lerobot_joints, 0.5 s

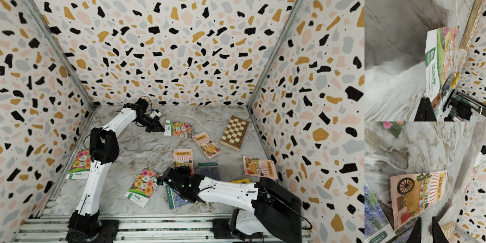R joints 62 83 42 -19 35 -45, 230 -70 75, 69 9 -72, 71 10 70, 14. L joints -15 150 136 -64 50 -17, 486 40 67, -8 -77 -63, -3 -63 78, 1. Camera -57 -59 797, 64 -2 -77, -1 -100 1
{"right_j1.pos": 62.4, "right_j2.pos": 83.5, "right_j3.pos": 41.6, "right_j4.pos": -19.1, "right_j5.pos": 35.1, "right_j6.pos": -44.6, "right_grip.pos": 15, "left_j1.pos": -15.3, "left_j2.pos": 150.5, "left_j3.pos": 135.6, "left_j4.pos": -63.7, "left_j5.pos": 49.6, "left_j6.pos": -16.8, "left_grip.pos": 1}

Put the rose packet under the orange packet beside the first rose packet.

{"right_j1.pos": 62.4, "right_j2.pos": 83.5, "right_j3.pos": 41.6, "right_j4.pos": -19.1, "right_j5.pos": 35.1, "right_j6.pos": -44.6, "right_grip.pos": 16, "left_j1.pos": -15.3, "left_j2.pos": 147.9, "left_j3.pos": 134.9, "left_j4.pos": -64.1, "left_j5.pos": 48.7, "left_j6.pos": -17.5, "left_grip.pos": 0}
